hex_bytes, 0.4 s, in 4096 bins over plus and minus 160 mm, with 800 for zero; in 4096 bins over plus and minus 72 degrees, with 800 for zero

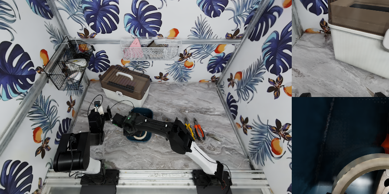R -78 842 388, 0 96 27, 100 -2 8, 11. L -275 749 514, -9 23 97, 100 0 9, 63. Camera 882, 0 78 63, 100 -1 0

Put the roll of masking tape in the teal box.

8067E97F2800800800FFF80080080080080080050E
